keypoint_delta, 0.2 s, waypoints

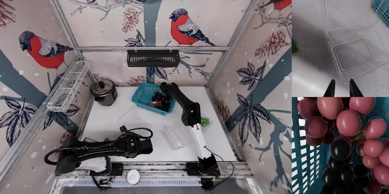R 146 831 568, -13 99 -6, 24 9 97, 25. L -95 753 277, -16 77 62, 86 -20 47, 19. Camera 880, 0 77 64, 100 0 0

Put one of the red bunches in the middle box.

R501450491500500504496500492 L510480510506498504494502496
